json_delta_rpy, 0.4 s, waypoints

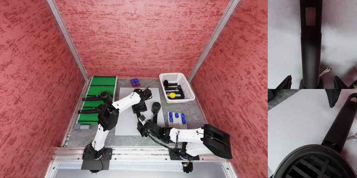R 186 -12 62, 54 53 -65, 70 -72 0, 73. L 291 8 89, 2 -2 -100, 25 -97 3, 57. Camera -119 57 893, 63 0 -78, 0 -100 1

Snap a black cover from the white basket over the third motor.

{"right": {"position": {"x": -1.2, "y": -0.8, "z": -0.9}, "rotation": {"roll": -0.3, "pitch": 0.2, "yaw": 0.4}, "grip": 0.36}, "left": {"position": {"x": 1.0, "y": 1.0, "z": 2.2}, "rotation": {"roll": -0.1, "pitch": 0.3, "yaw": -0.2}, "grip": 0.64}}
